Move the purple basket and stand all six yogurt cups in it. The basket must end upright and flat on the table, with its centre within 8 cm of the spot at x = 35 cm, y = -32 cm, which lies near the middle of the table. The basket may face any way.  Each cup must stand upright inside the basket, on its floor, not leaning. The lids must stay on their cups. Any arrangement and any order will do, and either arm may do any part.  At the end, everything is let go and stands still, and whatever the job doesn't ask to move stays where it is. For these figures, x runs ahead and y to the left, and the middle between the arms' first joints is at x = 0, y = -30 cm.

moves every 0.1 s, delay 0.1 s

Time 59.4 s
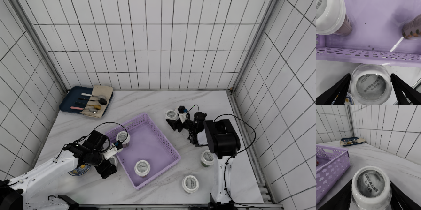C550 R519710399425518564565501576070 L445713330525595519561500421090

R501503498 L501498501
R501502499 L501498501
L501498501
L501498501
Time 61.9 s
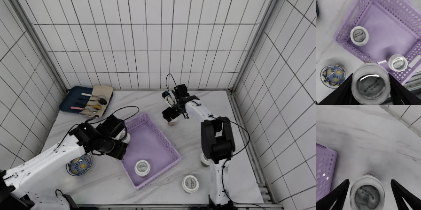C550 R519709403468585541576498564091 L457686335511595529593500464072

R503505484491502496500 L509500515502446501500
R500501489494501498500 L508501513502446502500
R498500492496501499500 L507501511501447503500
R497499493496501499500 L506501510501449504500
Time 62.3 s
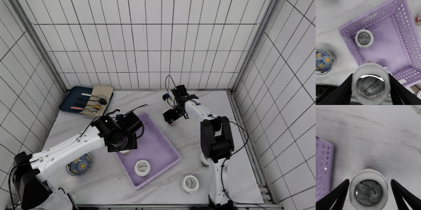C550 R521712400474591533577499563091 L466685341495595531598499518072

R497499495497501499500 L501501506501455505500
R498499497 L498501503501460506500
R500501498 L491502499500471507500
R501502499 L489502497500479507500
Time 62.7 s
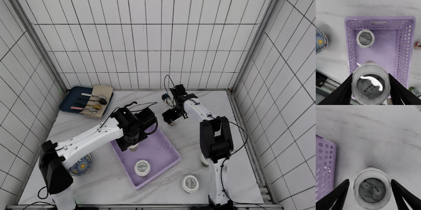C550 R520712398475592531578500563091 L472685346485595527583497556072

L486502495499487507500
L487502496499492507500
L488502497500496507500
L489504498499498507500
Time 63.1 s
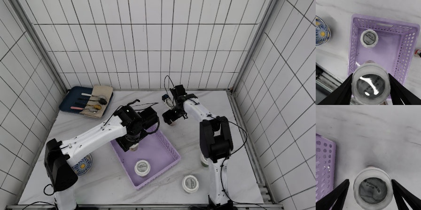C550 R521712398475592530578500563091 L472685346482595525575497566072

L490504498499498507500
L490504498499498508500
L491503498499499507500
L493501499500500505500
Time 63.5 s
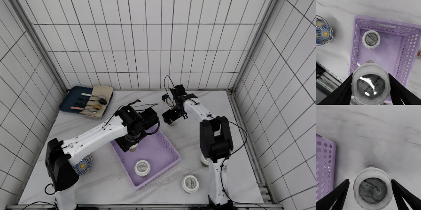C550 R521712398475592530578500563091 L470686345479595524574500567072

L496499499
L498499499
hold
hold
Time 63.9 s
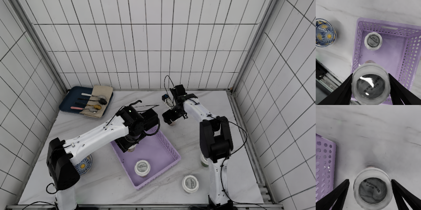C550 R521712398475592530578500563091 L469686345475594524574502567072

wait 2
L501511499
L503523499
L504539499
L506547502502500497500
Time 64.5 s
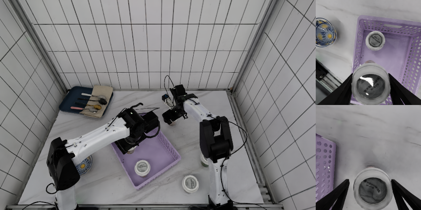C550 R521712398475592530578500563091 L468691344473594522574506567072

L508548505503499495500
L510545507504499494500
L512534509505499493500
L511527509504499494500
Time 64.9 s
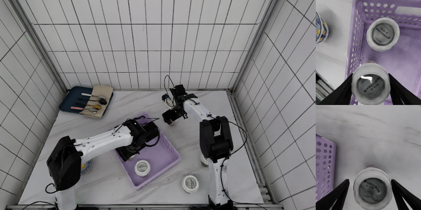C550 R521712398475592531578500563091 L467704342471593521574508567072

L509519508503500495500
L507515507502500497500
L505512505
L503510503
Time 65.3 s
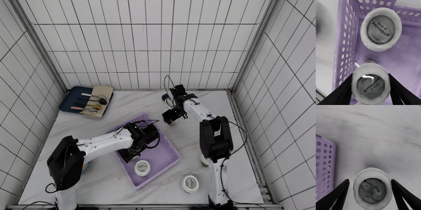C550 R521712398475592531578500563091 L469710344475594524574503567072

L502508502
L501507502
L501507502
L501507501
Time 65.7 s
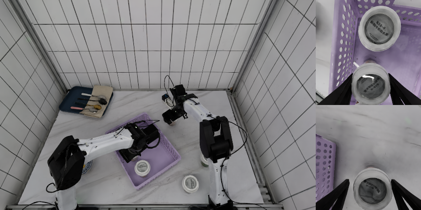C550 R521712398475592531578500563091 L469710344476594525574502567072

L500506501
L500504500
hold
hold
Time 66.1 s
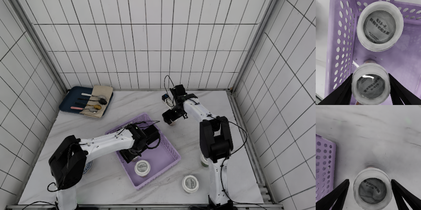C550 R521712398475592531578500563091 L469712344475594524574502567072

hold
hold
hold
R501500500500500500495 L499501500500500500515
R500500500500500500495 L499500500500500500515
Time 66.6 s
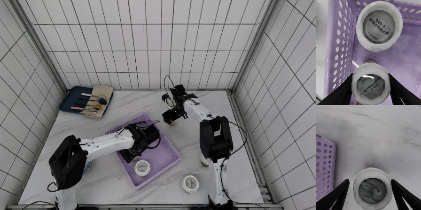C550 R521712398475592531578500563091 L470712344476594525574502567072

R500500500500500500490 L500500500500500500509
R500499500500500500490
R500499500500500500490 L500494500
R500499499500500500490 L500487500
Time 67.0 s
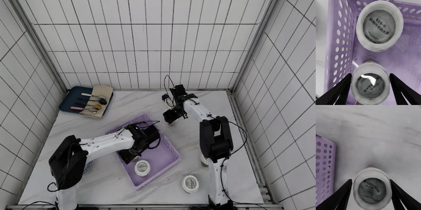C550 R521712398475592531578500563078 L470712344476594525574502567085

R501492499500500500490 L494470500500502500500
R500485499500500500490 L489453500500504500500
R499463498500500500495 L475436500501511500500
R498444498500500501495 L460424500502516500500
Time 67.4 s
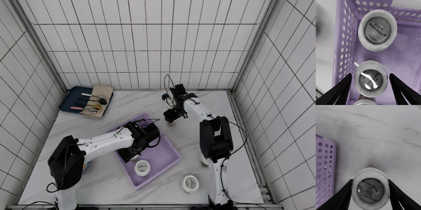C550 R521710398475592531578500563073 L469707344475594524576503565085

R487433492500502500495 L441426500503523501500
R477432482498503500505 L430434499503529502500
R457453466496506499500 L423457497502534504500
R442473456494508499500 L422475496501539506500
